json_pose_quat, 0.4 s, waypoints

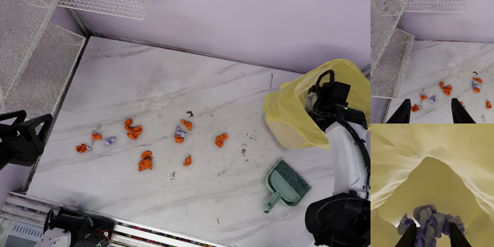R 524 -354 55, 26 -4 -97, -8 -100 2, 41. L 279 321 389, 80 5 -59, 6 -100 -1, 47. Camera 234 1 770, 25 6 -97, 22 -98 0
{"right": {"position": [0.524, -0.354, 0.055], "rotation": [0.014, 0.990, -0.040, 0.131], "gripper": 0.041}, "left": {"position": [0.279, 0.321, 0.389], "rotation": [0.016, -0.893, -0.023, -0.450], "gripper": 0.047}}

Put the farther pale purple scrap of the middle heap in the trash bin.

{"right": {"position": [0.529, -0.354, 0.204], "rotation": [0.012, 0.977, -0.036, 0.211], "gripper": 0.042}, "left": {"rotation": [0.016, -0.892, -0.024, -0.450]}}
